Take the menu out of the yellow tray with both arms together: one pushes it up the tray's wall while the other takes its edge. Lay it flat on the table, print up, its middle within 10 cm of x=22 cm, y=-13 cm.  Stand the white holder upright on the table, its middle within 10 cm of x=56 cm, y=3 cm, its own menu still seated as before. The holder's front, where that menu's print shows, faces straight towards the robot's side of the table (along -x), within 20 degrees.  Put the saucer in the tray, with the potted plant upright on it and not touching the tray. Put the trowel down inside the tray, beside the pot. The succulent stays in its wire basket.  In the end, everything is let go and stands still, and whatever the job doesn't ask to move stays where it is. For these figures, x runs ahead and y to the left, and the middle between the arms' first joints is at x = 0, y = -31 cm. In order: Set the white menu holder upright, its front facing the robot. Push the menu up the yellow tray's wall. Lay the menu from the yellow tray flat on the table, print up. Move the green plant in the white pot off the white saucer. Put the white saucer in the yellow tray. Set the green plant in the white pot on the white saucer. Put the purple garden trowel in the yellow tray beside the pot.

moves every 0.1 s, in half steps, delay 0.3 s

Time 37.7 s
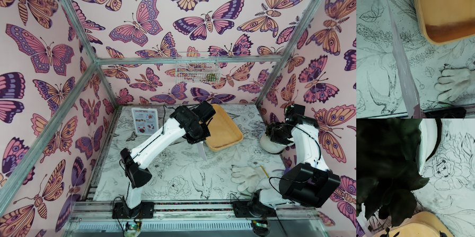C551 R627672357515593533463536415040 L525655345532592522592464517008

R534474506512516492500
R533472508514516491500
R533472508514514491500
R536472507514516491500
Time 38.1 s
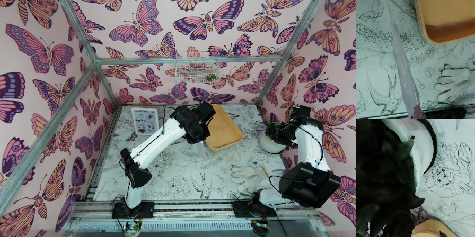C551 R631672355518593532454536419040 L525655345532592522592464517008

R532472509514512491500
R525472514514508491500
R521472516514506491500
R520472517512504489500
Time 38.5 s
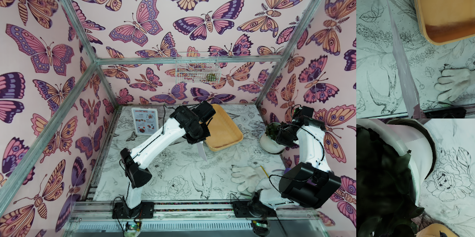C551 R634672354520593531448536423040 L525655345532592522592464517008

R518472516512504489500
R520472517512504489500
R517474517512502492500
R512478513509502492500
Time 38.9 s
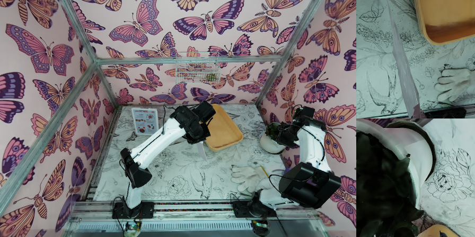C551 R634672353520593531447537423040 L525655345532592522592464517008

R509484508507500495500
R503492503
R500494500
R498496499
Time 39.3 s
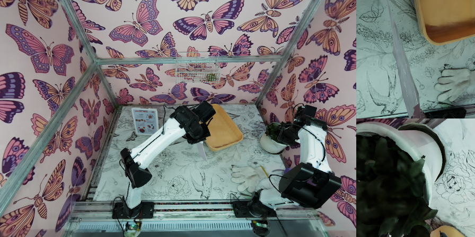C551 R636670355524591534447542426040 L525655345532592522592464517008

hold
hold
hold
hold
